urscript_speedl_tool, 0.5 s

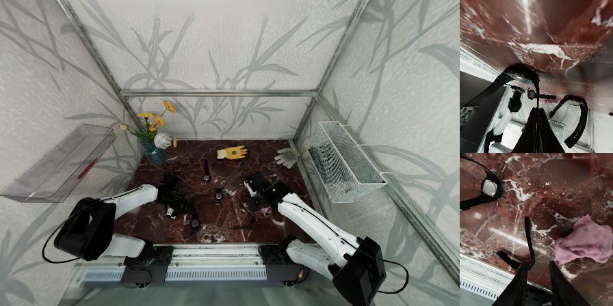R 115 674 251, -14 96 24, 90 2 43, 31. L -189 735 227, 71 67 -20, 2 26 96, 2. Camera 800, 0 77 64, 100 0 0

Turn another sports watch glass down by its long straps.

speedl(in_tool([0.000, 0.000, 0.000, 0.00, 0.00, 0.00]), a=5) # right
rq_move(168) # right
speedl(in_tool([-0.001, 0.001, -0.001, 0.00, 0.00, 0.00]), a=5) # left
rq_move(255) # left
